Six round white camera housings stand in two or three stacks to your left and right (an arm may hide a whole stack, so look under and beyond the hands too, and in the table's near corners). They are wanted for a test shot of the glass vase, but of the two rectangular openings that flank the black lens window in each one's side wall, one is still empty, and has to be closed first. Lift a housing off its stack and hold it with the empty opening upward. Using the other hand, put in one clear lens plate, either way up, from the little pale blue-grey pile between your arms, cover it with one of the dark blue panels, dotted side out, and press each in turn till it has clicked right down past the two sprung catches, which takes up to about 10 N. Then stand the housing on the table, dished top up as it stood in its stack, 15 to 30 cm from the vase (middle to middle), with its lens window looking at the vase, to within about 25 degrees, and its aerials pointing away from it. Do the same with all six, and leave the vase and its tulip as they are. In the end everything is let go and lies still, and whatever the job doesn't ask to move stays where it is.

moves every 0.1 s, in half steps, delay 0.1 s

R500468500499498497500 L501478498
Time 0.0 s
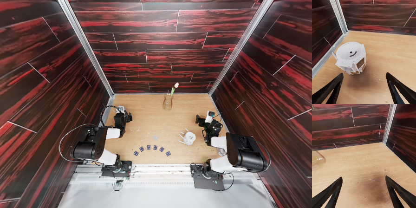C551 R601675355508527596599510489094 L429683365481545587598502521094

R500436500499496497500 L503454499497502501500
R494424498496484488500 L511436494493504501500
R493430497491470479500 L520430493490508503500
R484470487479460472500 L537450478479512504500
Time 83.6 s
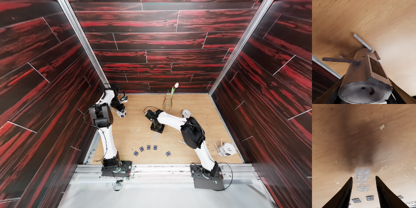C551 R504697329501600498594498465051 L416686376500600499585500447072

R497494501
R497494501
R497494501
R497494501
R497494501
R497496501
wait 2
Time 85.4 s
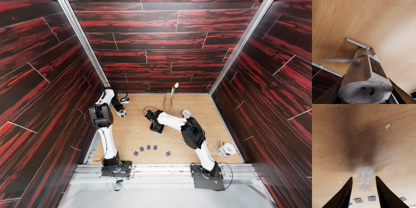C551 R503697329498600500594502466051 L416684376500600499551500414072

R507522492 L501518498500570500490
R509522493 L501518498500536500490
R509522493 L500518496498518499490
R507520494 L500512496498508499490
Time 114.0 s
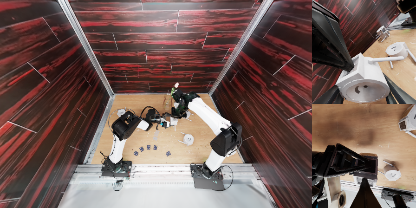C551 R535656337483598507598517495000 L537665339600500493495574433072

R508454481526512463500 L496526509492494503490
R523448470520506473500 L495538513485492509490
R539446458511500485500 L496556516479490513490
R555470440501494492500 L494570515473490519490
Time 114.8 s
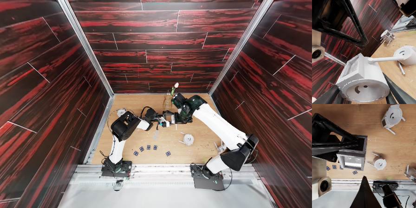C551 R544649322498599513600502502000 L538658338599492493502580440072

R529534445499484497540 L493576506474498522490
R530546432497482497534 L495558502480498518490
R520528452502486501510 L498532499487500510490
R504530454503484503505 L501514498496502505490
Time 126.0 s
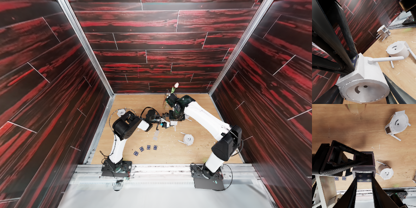C551 R536657335500598518600501493032 L537667339600501495496573432072

R496494498
R497496497500498500504
R497498497
R497498497500498500490
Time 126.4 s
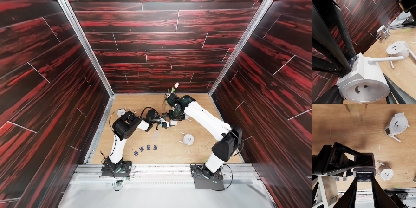C551 R535656336500598519600502493032 L537667339600500495496573432072

R500500496
R500502496498500499504
R502502496
R502502496498500499490
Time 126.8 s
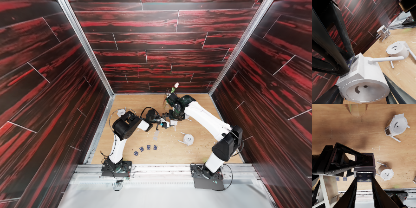C551 R535656336499598519600502493032 L537667339600501495496573432072

R502502496
R501502498498500499504
hold
R501502498500500500490
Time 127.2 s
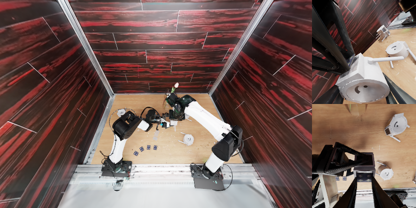C551 R535656336500598519600502493032 L537668339600501495496573431072

hold
R500502500500500500504
R501504498
R499504497500500500490
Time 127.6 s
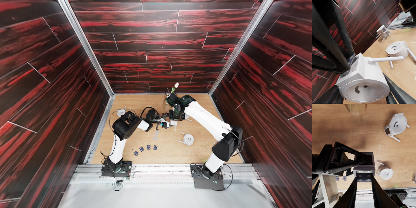C551 R536656336500598519600502493032 L537668339600501495495573431072

R499504497
R499504497500500500504
R499506497
R499506497500500500490
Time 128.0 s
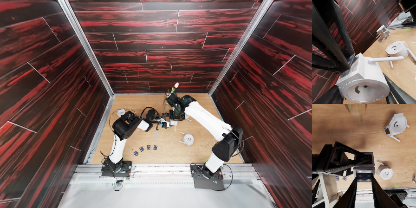C551 R536656335500598519600502493032 L537668339600501495495573431072

R498504499
R497502501500500500504
hold
R500500500500500500490
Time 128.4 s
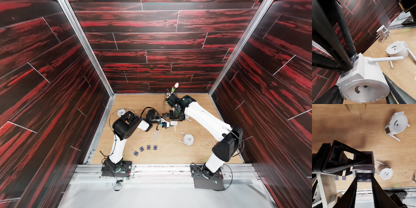C551 R536657335500598518600501493032 L537668339600501495495573431072

hold
R500500500500500500504
hold
R500500500500500500514
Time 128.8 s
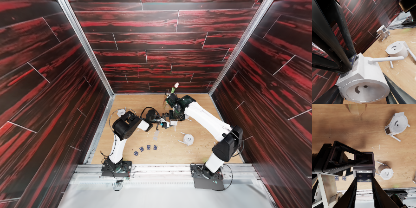C551 R536657335500598519600501493032 L537668339600501495495573431072

R500500500500500500507
hold
hold
hold
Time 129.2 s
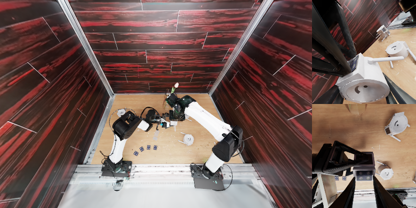C551 R536657335500598519600501493039 L537668339600501495495573431072

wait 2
R498498504
R498496506
R498496506500500500461
R498496506500500500461
R498496506500500500485
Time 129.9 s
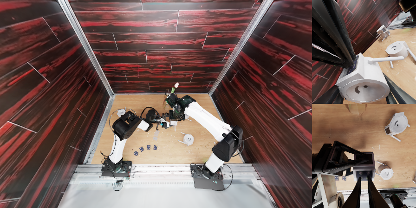C551 R536657335500598519600502493000 L537668339600501495495573431072

R498496506
R498498504
R501504503
R502508501
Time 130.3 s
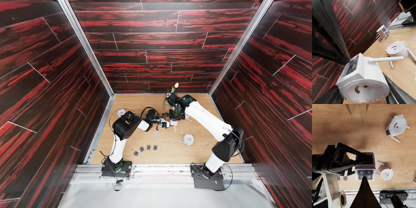C551 R535655336499598520600503493000 L537668339600501495495573431072

R502508501
R500506500
hold
hold
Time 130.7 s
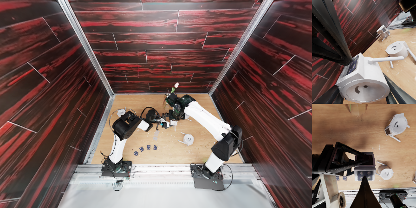C551 R535656336500598519600501493000 L537668339600501495495573431072

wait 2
R501502503
R503506503
R501508503
R500512504
R500514504
R500518504
R503522503
R504526502
R503532503
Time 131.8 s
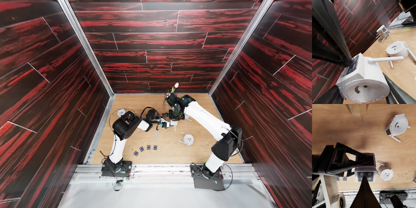C551 R535657336500598519600502494000 L537668339600501495495573431072

R502534505
R501542507500498515500
R501550509500494532500 L500494500
R501552509501496530500 L499486497504500495490
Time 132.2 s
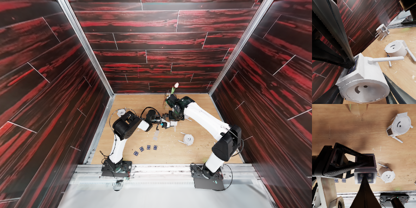C551 R535661337494598520600507494000 L537672339600505496493569428072

R498546510501496520500 L501470498510502491490
R497544507499496508500 L502464496511504489490
R500544504 L502462496511504489490
R504548502494498500500 L502462494513504490490
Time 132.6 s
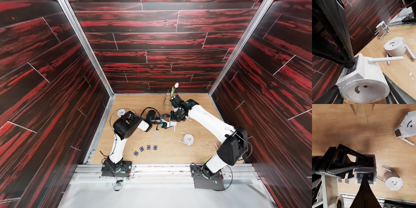C551 R535662339485596523599516496000 L536673341600506498494568427072

R507554499492500499500 L504462491511506489490
R508558497492500499500 L506466492510506491490
R508564497491500496500 L506466492510506491490
R508568497491500496500 L506468492510506491490
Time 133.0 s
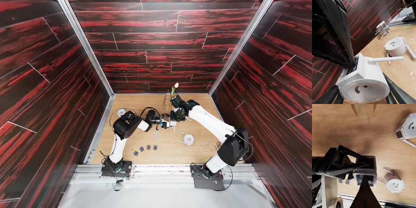C551 R535663339483596524598518497000 L536673341600506498495568427072

R508566497489500495500 L506468492510506491490
R510566497489500495500 L506468492510506491490
R509566495476498495500 L506468492510506491490
R509568495464496494500 L506468492510504491490
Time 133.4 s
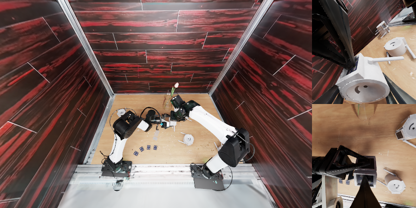C551 R534663339482595524598519497000 L536673341600506498495568427072

R509566493455494494500 L505468493510504491490
R508566490451494493500 L505470493512504492490
R509566489462494493500 L505470493512504492490
R509566489473496493500 L505470493513504490490
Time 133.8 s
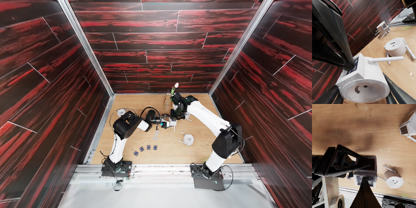C551 R534663340482598508598519496000 L536673341600506498495567426072

R509566489481498494500 L505470493513504490490
R507566492483498493500 L503470497513502490490
R508566497486498492500 L502470501512502492490
R507566499488498493500 L501470503512500492490
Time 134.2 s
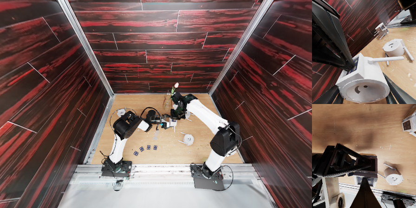C551 R535663338481598505598519496000 L536673339600505495493567426072

R506566500488498493500 L500470504512500492490
R506566500489498491500 L500470504512498492490
R506566500489498491500 L502470505512498492490
R507550499489498491500 L502472505512498492490
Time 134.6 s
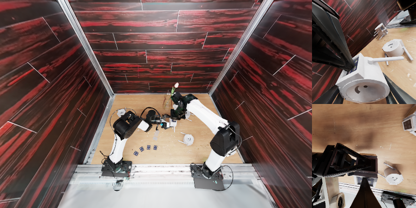C551 R535663338481598504598519496000 L536673339600505495493568427072

R507534494489500491500 L502472505512498492490
R507522492489500491500 L502474505510498491490
R507514492489500491500 L500482506509498493490
R505508487501502483500 L500492506506498496490
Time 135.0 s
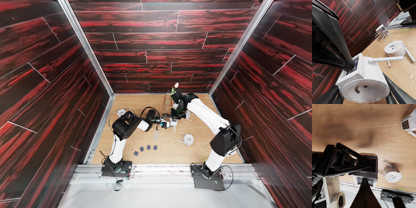C551 R535659338481598504598519497000 L537668339600502494494571430072

R505500483511506474500 L498504506
R506492479520508467500 L498516506
R507480477525512465500 L498522510495494502490
R508498486517510475500 L497532514489492506490
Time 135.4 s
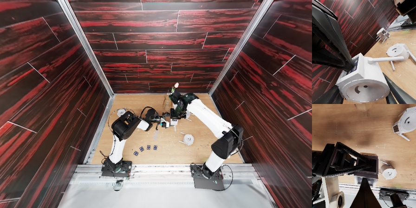C551 R535654335493598516600508497000 L537663338600497491496577436072

R509516495508510486500 L496544516485490511490
R509528499499508493500 L495554517479490515490
R506530496495506496500 L496554516479490515490
R505528493495504496500 L495552513479492513490
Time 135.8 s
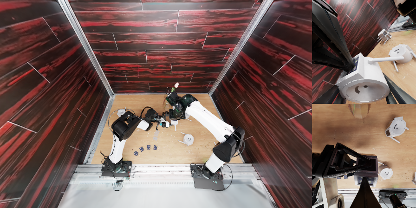C551 R535653336498598521600503495000 L537662338600496492498578437072

R506526492494504498500 L495550511481494514490
R506526490493504497500 L495548507482494512490
R505524487493504497500 L497544503485496511490
R503520486492502499500 L497542501487498510490
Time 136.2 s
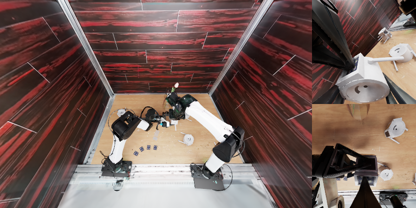C551 R535654336499598522600503494000 L538663339600497494498576435072

R505518487492502499500 L496538500488498508490
R505510489494500500500 L496530500491500507490
R501504492 L496522498494500504490
L497518497
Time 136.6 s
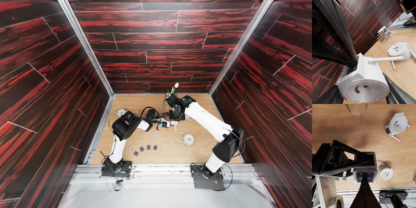C551 R535656335500598519600502493000 L538666339600499495497573432072

L496516498
L496514498
R498496504 L496508498
R498496506 L498504499
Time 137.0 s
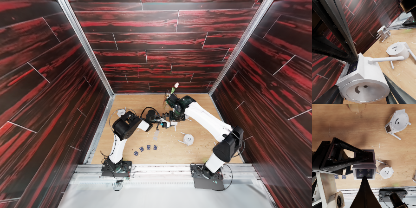C551 R536657334500599517600501494000 L537667339600500495496572431072

R498496506
R498496506
R498496506
R498496506
R498496506
R498496506
R498496504
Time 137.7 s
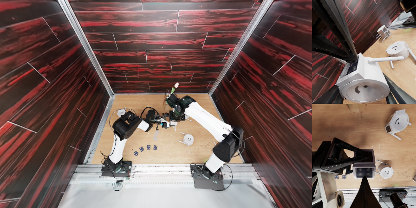C551 R535657334499598518600502494000 L537668339600500495496572431072

R498498504
hold
hold
hold
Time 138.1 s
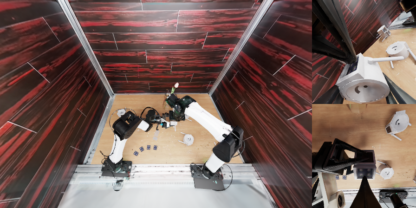C551 R535656334499598518600502494000 L537668339600501495496572431072

hold
R501498503
R502496505
R502498505
R502498505
R502502505
R502504505
R502506505
R502510505
R505514504
R505516504
R506520502
R508522501
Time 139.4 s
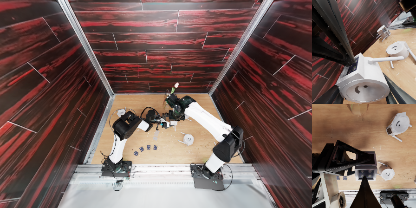C551 R535657335498598519600503494000 L537668339600501495496572431072

R507530503
R507536503
R506542507499498513500
R503548508501496529500 L500496500
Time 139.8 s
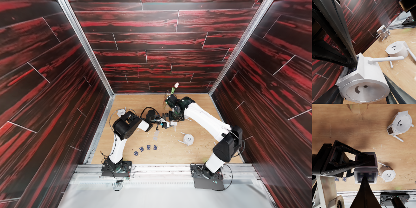C551 R535660336498598519600503494000 L537670339600503495495571429072

R503546508500496526500 L501484498506500496490
R503538510501496518500 L501466498510502491490
R503538508498496506500 L502460496513502490490
R505540504 L502460494513504490490
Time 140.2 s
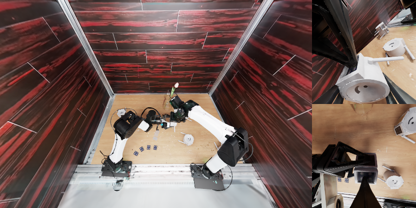C551 R535663337485596522599516496000 L536673340600505497494568427072

R508544501494498498500 L504460491513504490490
R512550498493500497500 L506460490513504490490
R512554498491500496500 L506460490513506490490
R513558499492502494500 L506458490513506490490
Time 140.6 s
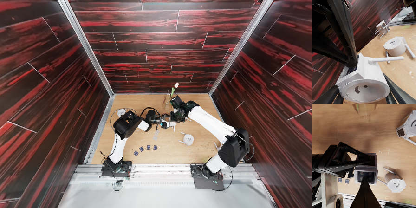C551 R534664338483596523598518497000 L536674341600506498494568427072

R513562499492502494500 L506458490513506490490
R513560499490502494500 L506460490513506490490
R513560499490502492500 L506460492513506490490
R513560499478500491500 L506460492511506489490
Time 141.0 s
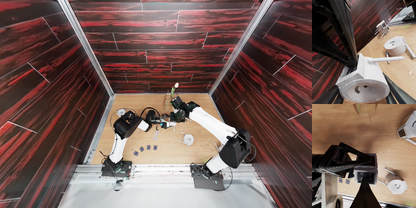C551 R534664338482595524598519498000 L536674341600506498495568427072

R514560497466498493500 L506460492511506489490
R513560495455496493500 L506462492510506491490
R514564493452494491500 L506466492510504491490
R514566493461496490500 L506468492509506493490
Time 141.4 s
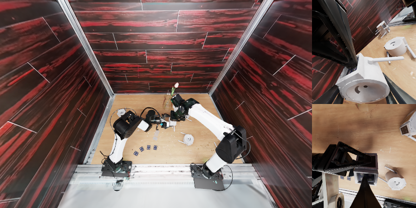C551 R534663338480597512598520497000 L536673341600505498495569428072

R514566493471496490500 L506470492509506493490
R514566493480498490500 L506470492509506493490
R513566495483498489500 L505472493507504492490
R513566499486498488500 L503472497507502492490
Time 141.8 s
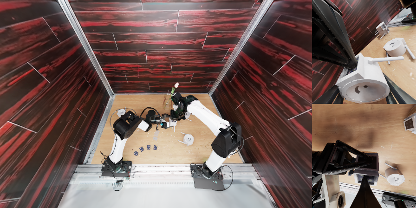C551 R534663337480598505598521497000 L536672340600505496494569428072

R513566501487498488500 L502474501507500492490
R513568501487500488500 L502476501509500493490
R513568501486500488500 L502476501509500493490
R513568501486500488500 L502478501509500493490
